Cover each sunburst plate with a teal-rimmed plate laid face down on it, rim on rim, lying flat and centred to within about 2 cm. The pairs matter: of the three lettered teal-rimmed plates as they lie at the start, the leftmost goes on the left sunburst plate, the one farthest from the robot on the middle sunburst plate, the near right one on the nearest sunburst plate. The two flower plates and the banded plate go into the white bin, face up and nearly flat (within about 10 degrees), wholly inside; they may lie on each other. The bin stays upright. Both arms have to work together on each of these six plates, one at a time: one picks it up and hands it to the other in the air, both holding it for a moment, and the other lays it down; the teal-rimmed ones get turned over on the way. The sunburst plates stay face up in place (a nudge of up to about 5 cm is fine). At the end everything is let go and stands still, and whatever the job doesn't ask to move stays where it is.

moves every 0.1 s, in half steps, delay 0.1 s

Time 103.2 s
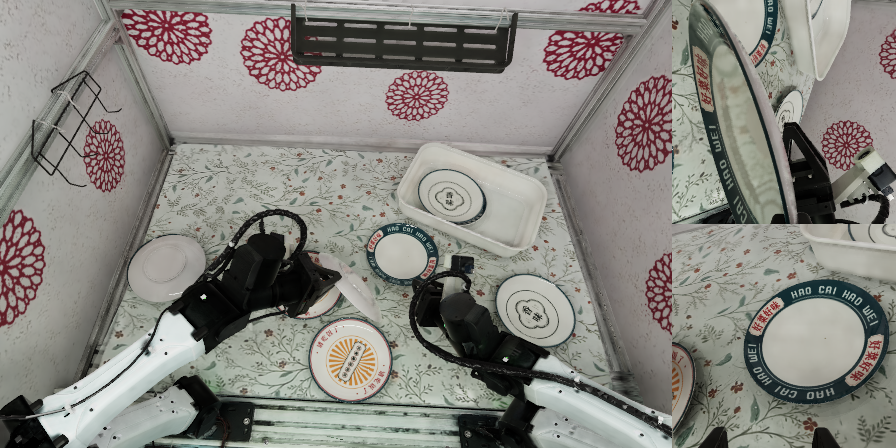C555 R549687346475547584593536508037 L506666333580547537539412527004

R514564493465492518500 L501520426506528498497
R520566501463494523500 L496526408506532498497
R512560495469492518500 L497518430504526498497
R508554499468490524496 L498518438506530498497
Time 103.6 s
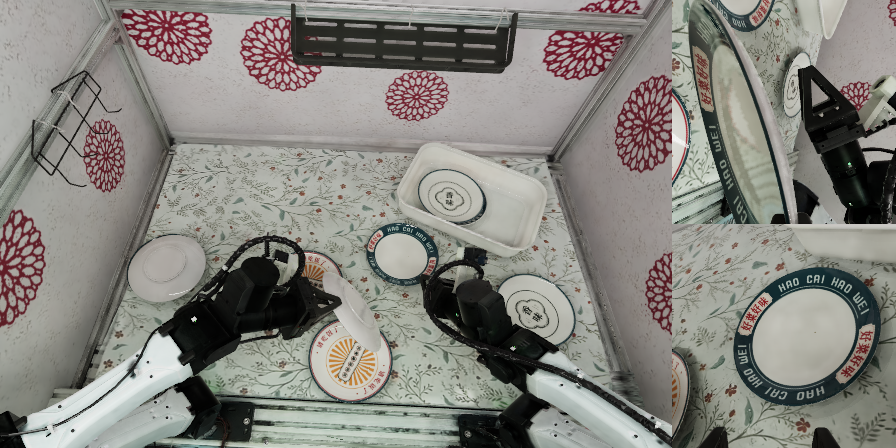C555 R554690350472552581589546501037 L505668322585544527541410518004

R513546511466492532500 L500528436508536497497
R523548520463496541500 L498550444506534498497
R520542523461496545500 L499552462506530498497
R507532520463492551500 L503532480504520496497
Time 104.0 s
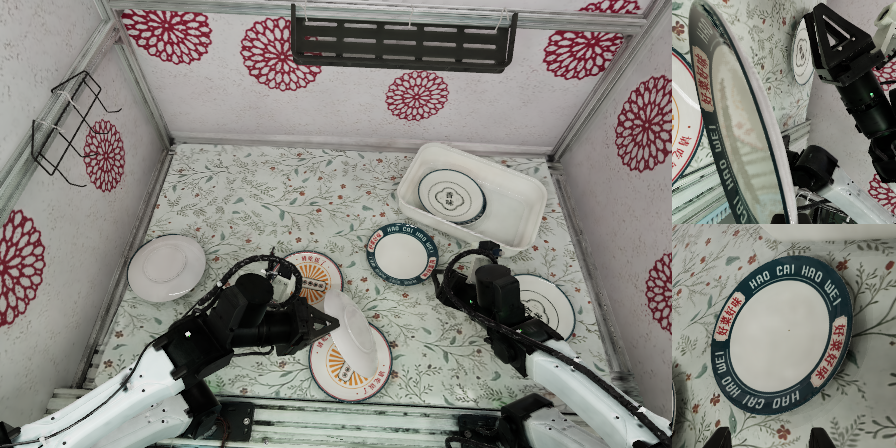C555 R562696355468558575581558489034 L504675315588544516543410511004

R499526518465492550500 L505510488504514496497
R488522505473490540500 L506494494504508494497
R484524499475490540500 L504496494502506496497
R486524497474492538500 L502498494500506498497
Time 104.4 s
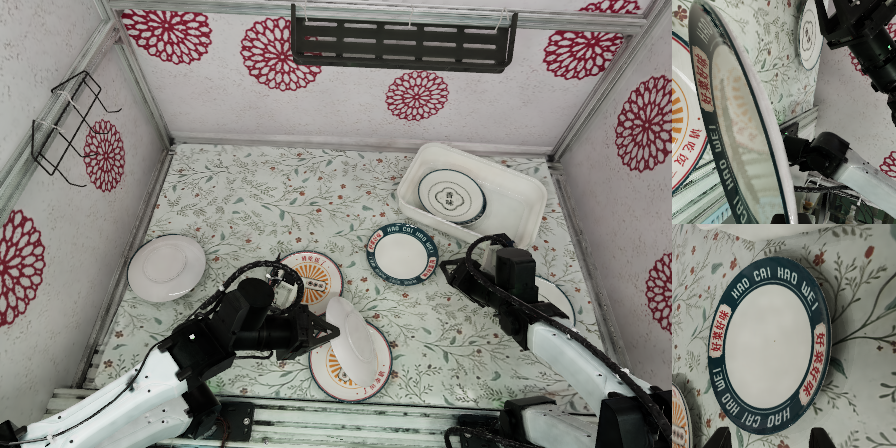C555 R564698359458560569568570481034 L505677314589543514542410507004

R492526499472494536500 L502502494
R492524497472496534500 L502502496
R485522493474494534500
R485524491472496534500
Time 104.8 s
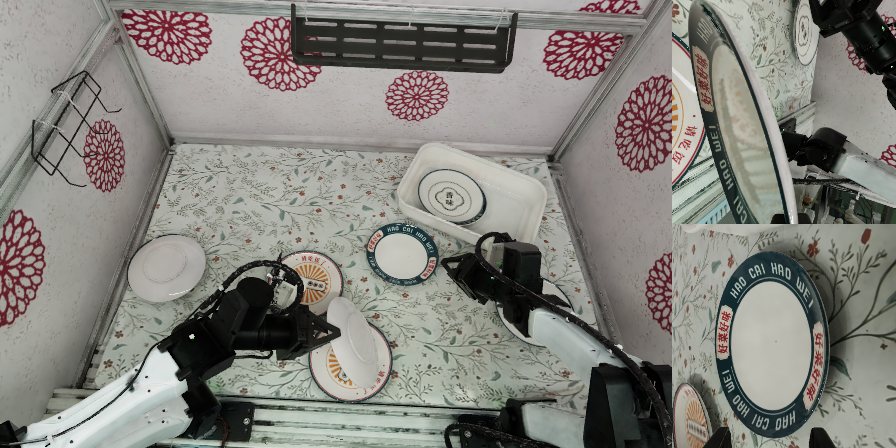C555 R566700362451559564558577473034 L505676313590542511542409506004

R485524487474496530500
R483526483474496530500
R481526481472496532500
R483524481476496528500
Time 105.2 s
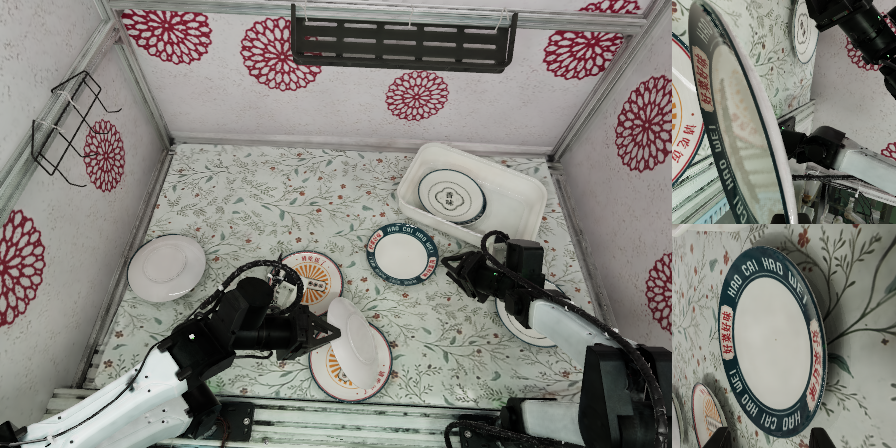C555 R566703363446559560549580466034 L505676313590542511542409506004

R483518481481496521500
R483512481487494515500
R485512481487494511500
R487514481487494511500
